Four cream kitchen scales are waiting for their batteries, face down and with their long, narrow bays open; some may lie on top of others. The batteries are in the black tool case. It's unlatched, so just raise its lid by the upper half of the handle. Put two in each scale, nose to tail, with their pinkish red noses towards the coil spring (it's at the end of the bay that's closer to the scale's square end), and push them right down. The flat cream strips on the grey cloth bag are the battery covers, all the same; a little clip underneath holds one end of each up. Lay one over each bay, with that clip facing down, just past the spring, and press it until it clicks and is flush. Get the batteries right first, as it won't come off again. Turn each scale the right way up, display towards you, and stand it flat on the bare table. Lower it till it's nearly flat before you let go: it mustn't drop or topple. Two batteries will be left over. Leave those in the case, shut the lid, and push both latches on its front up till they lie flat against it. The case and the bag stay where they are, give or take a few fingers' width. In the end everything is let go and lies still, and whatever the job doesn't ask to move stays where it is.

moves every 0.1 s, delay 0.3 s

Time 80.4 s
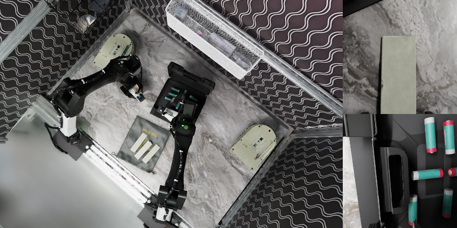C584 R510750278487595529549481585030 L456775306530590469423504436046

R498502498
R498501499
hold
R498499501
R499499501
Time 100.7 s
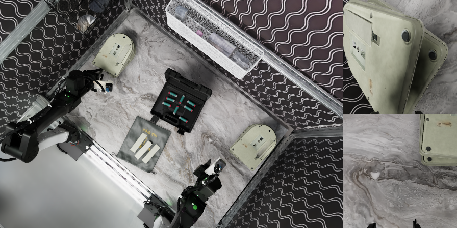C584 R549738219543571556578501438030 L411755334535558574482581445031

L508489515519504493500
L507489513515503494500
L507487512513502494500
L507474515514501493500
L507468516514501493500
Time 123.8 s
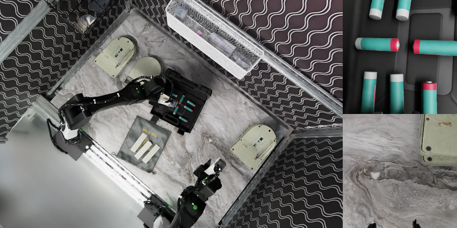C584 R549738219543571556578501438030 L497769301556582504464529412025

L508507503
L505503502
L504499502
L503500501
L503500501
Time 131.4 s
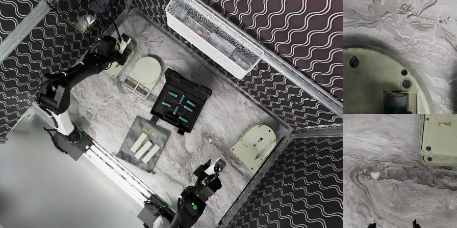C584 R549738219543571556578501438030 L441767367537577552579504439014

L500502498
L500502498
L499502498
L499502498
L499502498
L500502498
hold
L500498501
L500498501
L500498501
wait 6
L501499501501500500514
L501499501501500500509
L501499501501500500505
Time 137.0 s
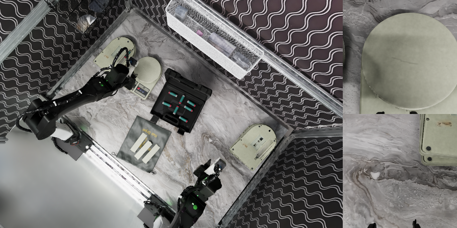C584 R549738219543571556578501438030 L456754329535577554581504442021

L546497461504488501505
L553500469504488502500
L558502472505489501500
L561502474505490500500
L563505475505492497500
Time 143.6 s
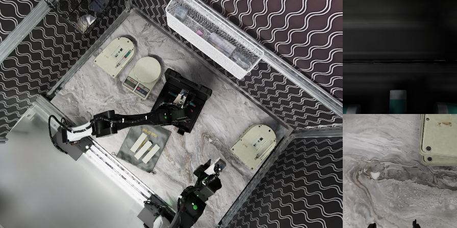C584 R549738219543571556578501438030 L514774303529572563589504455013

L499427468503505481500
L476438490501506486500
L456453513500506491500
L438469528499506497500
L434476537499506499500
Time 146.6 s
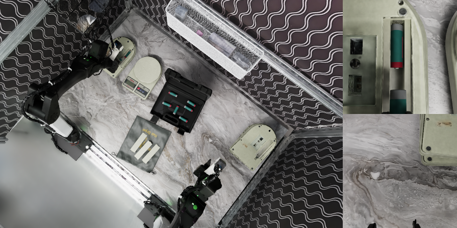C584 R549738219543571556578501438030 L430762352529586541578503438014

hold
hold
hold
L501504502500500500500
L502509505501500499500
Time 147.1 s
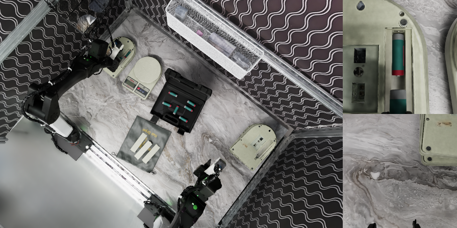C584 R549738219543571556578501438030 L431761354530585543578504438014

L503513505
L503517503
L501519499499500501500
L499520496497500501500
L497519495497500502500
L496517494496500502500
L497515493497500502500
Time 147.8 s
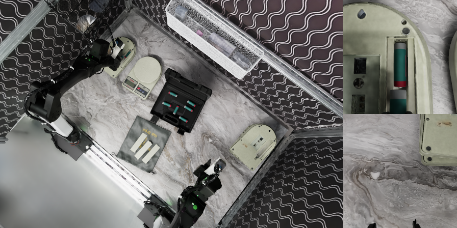C584 R549738219543571556578501438030 L432763356531583545578504438014

L497513493497500501500
L497512493497500501500
L496513493497500502500
L497511493497500501500
L498508495
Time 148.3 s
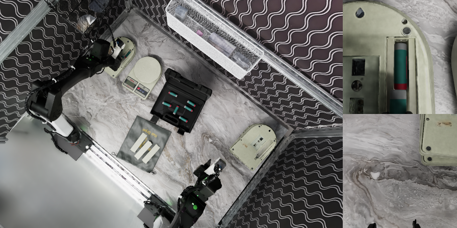C584 R549738219543571556578501438030 L432764357531583545578504438014

L499504498
hold
hold
hold
hold
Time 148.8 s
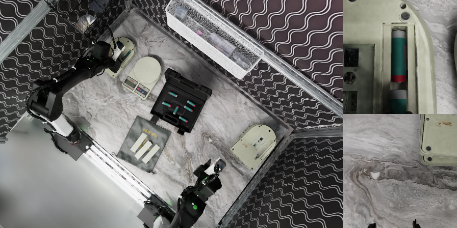C584 R549738219543571556578501438030 L432767355530585543578504438014

hold
L501500501
L502500502
L503499504
L505498505
L504498505
L503498505
L501498504500499501514
L501498504500499501509
L501498503500499501505
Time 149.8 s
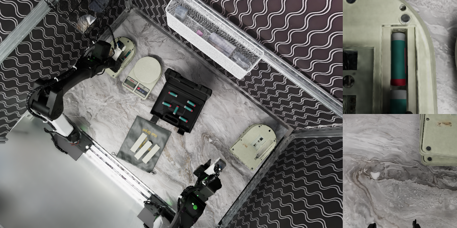C584 R549738219543571556578501438030 L432768355531585543578503438014

L500498503
L500498503
L500498503
L500492502
L499486500502500499500
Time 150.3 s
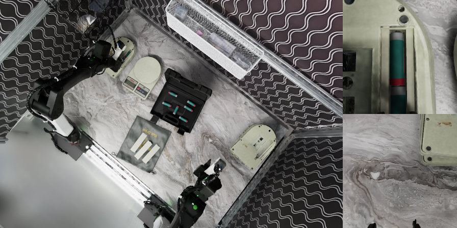C584 R549738219543571556578501438030 L432768355531585542578503437021

L495485496
L492485492501500500500
L493485491
L494487490
L495489491
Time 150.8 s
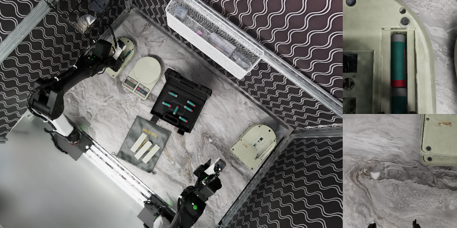C584 R549738219543571556578501438030 L432767356530586542578503438021

L495492491
L496493491
L496492491
L497492493
L499494496
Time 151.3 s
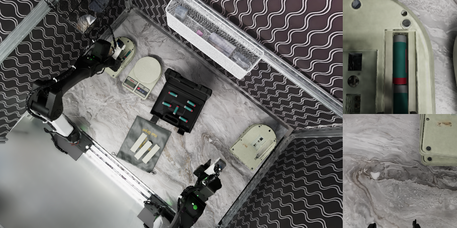C584 R549738219543571556578501438030 L432766355529585543579504438021

L500498498
L500502498
L500503499
hold
hold
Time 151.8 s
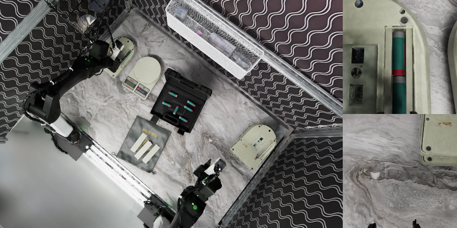C584 R549738219543571556578501438030 L431763354530585544578504438021

hold
L501500502500500499494
L501500504501500498494
L501503503501500498489
L501506503501500499491
L500509503501500499493
L500510504501500499495
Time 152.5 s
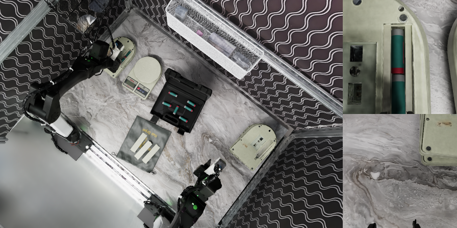C584 R549738219543571556578501438030 L431763353530585543578504438014

L499513502
L499516501499499500500
L499514501
L499511502
L500510503499499500504
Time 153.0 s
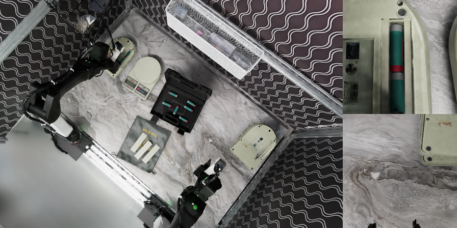C584 R549738219543571556578501438030 L431766353530585543578504437000

L500510503
L500510503
L500510502
L499510501
L498509500
L497508498
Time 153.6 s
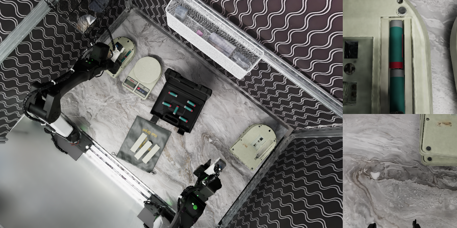C584 R549738219543571556578501438030 L431766353531584544578504437000

L497508497
L497507496
L497507496
L497505496
L498501497
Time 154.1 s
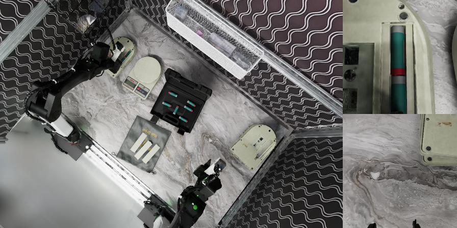C584 R549738219543571556578501438030 L431767354531584545578504438000

L498501497
L498501497
L498501497
L499501498
L499501498
L499501498
L499501498
L499501498
L499500498
L499500498
L499501498
L499501498
hold
L500493499501500499500
L500485500503500498500
L499474502506499497500
L499464505508497496500
L502463486508496497500
L507462470509495497500
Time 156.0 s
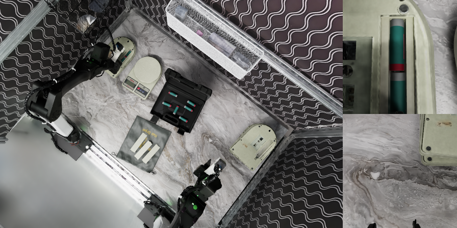C584 R549738219543571556578501438030 L431768353530585543578503438000

L512465450508496497514
L520466442508496497506
L519469441508495496500
L517472442508493496500
L515474442507492496507
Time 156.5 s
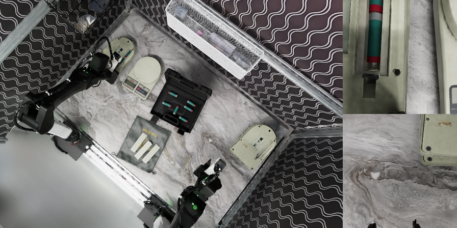C584 R549738219543571556578501438030 L428765335524589539580504440006

L516474442507492496507
L516475442507491495509
L516476442506490494505
L516477441506490493507
L517478440505490492505
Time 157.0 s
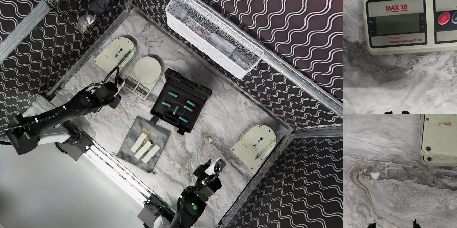C584 R549738219543571556578501438030 L432762303519591538579508440010

L519477439504490491507
L523475438503490490500
L528473437502490488507
L529476434501490489505
L532478429499492488507
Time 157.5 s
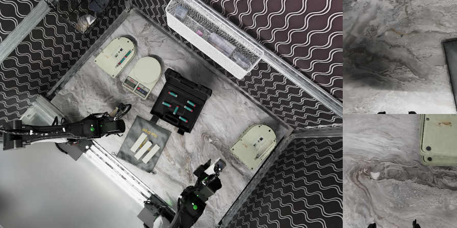C584 R549738219543571556578501438030 L434760273513591538578514439020

L537479425498494486500
L540485433496496485506
L541490442495497484500
L531499471497496488507
L522504492499496491506
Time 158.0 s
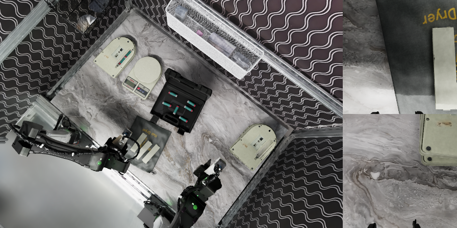C584 R549738219543571556578501438030 L442756243515591538578513439031

L519500499499497491500
L519496498498498490500
L519494496498499490500
L519494496498499490500
L519494496498500490500
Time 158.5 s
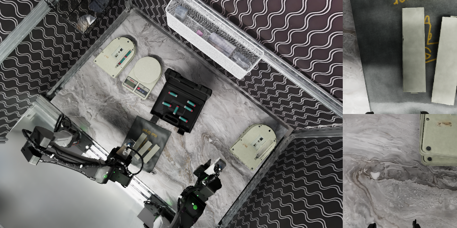C584 R549738219543571556578501438030 L446759235515591539580512441039

L519494496498500490500
L517494496499500491500
L512495496499500493500
L508495497499500495500
L505496498
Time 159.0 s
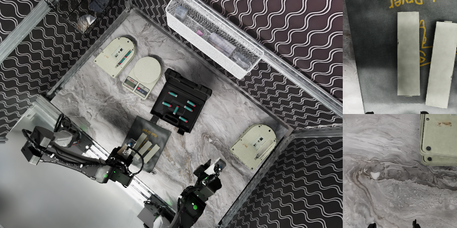C584 R549738219543571556578501438030 L448759234517591538581509442039

L502497498
L501497499
L500497499
L500498499
L500498499
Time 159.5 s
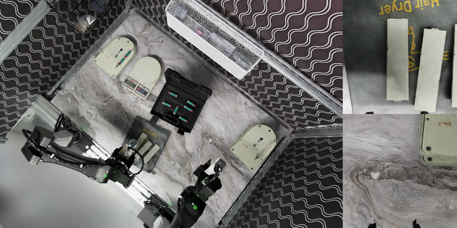C584 R549738219543571556578501438030 L451758234522590538581504442039

L500498499
L500498499
L500498499
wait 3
L506505502499501499500
L513511503499501497500
L514517506499501497500
L512524510
L507529513
L506531514502502503500
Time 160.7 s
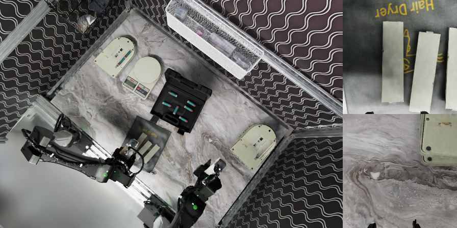C584 R549738219543571556578501438030 L453758234525590536582501442039

L504531512502502504500
L503529510502502504500
L502527508501502503500
L502526506501502503500
L499526507501501504500
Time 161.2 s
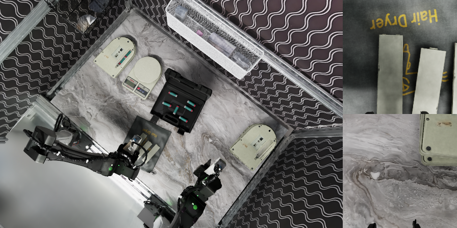C584 R549738219543571556578501438030 L456764239526589537582499443039

L496526507501501505500
L495522506501501505500
L495518505501501505500
L496515503501502505500
L495515502501502505500
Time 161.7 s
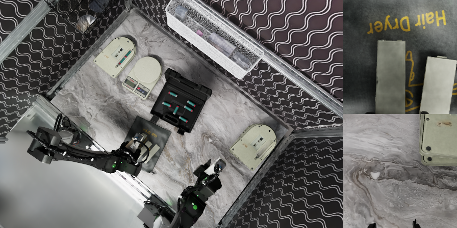C584 R549738219543571556578501438030 L457768241526589537582500443039

L495515502501501505500
L495515502501501504500
L495513502500501504500
L497507501
L499503500
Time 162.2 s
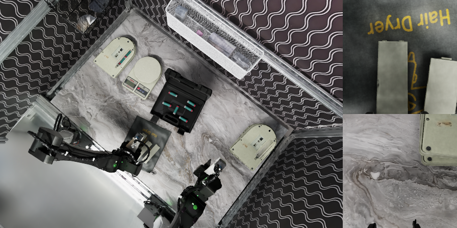C584 R549738219543571556578501438030 L457770241525589538582502443039

hold
hold
hold
hold
hold
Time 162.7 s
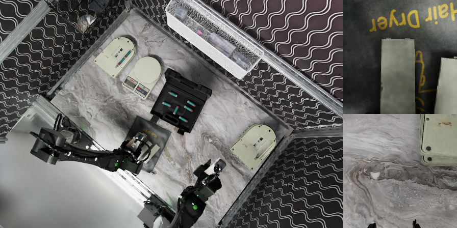C584 R549738219543571556578501438030 L456773242523590538581504442039

hold
L500500500501500500495
L500500500501500500495
L500500500500500500492
L500499500500500500492
L500499500500500500492
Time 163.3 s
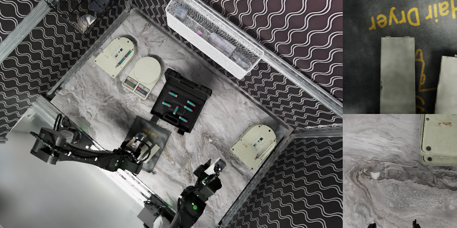C584 R549738219543571556578501438030 L456773242522590537581504442036

L500499500500500500492
L500499500500500500492
L500499500500500500495
L500499500500500499506
L491490503502501503500
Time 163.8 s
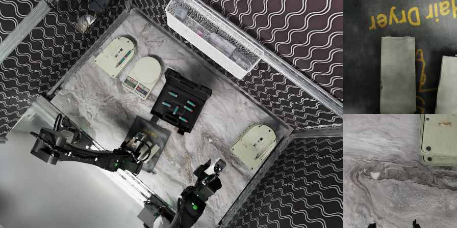C584 R549738219543571556578501438030 L456773242522590537581504442028

L482481507503502507500
L492461509502504504500
L506443510499506498500
L515441527498506492500
L511449545498506491500
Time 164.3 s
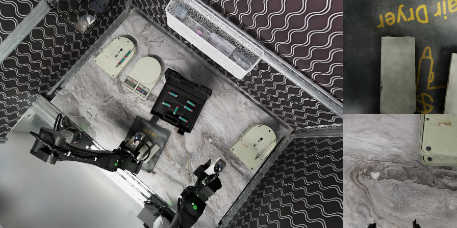C584 R549738219543571556578501438030 L453772243519590539581509441028

L497470564500506495500
L489486571501507498500
L486496573501509500500
L491495572501510498500
L495492572501511496500
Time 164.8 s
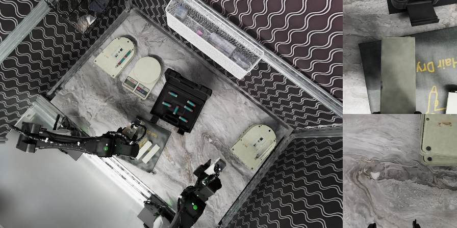C584 R549738219543571556578501438030 L454755261525589538581502441028

L496490572502511494500
L496490572503511494500
L496491573503511494500
L497492574503511495500
L500492576503511495500
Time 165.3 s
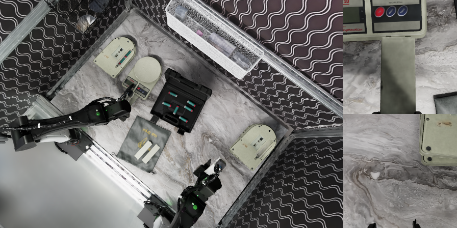C584 R549738219543571556578501438030 L445756291521590537581505442028

L503487579505510494500
L503485581506509493500
L503485582507507493500
L504486582508506493500
L505494568508506493500
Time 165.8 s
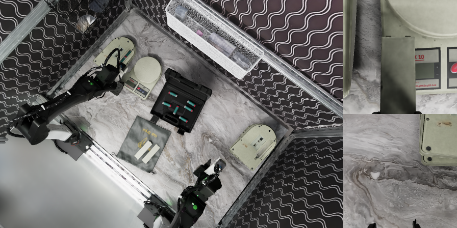C584 R549738219543571556578501438030 L435758324521591536581505441028

L506500555507505494500
L506507536505505495500
L507508527504504496500
L509500519504504495500
L510492516505503495500
